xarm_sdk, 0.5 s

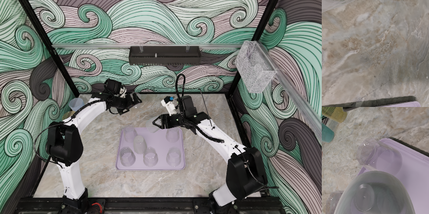R 337 -44 213, 30 78 -56, 53 -62 -58, 64. L 480 100 171, 46 -50 -74, 12 -79 61, 96. Camera -129 -58 877, 65 0 -76, 0 -100 -1
right.set_servo_cartesian([336.9, -44.2, 213.3, -133.9, -36.7, 9.0])
right.set_gripper_position(558)
left.set_servo_cartesian([480.3, 100.4, 171.4, 140.6, -17.6, 22.5])
left.set_gripper_position(841)

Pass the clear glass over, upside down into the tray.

right.set_servo_cartesian([310.7, -58.1, 187.4, -161.9, -29.9, 36.2])
right.set_gripper_position(416)
left.set_servo_cartesian([527.9, 124.1, 152.5, 157.6, -38.6, 6.1])
left.set_gripper_position(850)
